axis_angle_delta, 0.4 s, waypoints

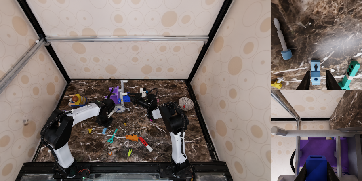R 449 -19 150, 50 86 0, -1 0 -100, 30. L 270 141 34, -2 -1 -100, -32 -95 1, 28. Camera -109 -58 888, 64 -1 -77, 0 -100 1

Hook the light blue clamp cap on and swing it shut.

right position: 0.0 0.0 0.0; rotation: 0.96 0.27 0.01 0.1; gripper: 2.4
left position: -1.6 1.1 -0.7; rotation: 0.40 0.92 -0.05 5.6; gripper: 2.7
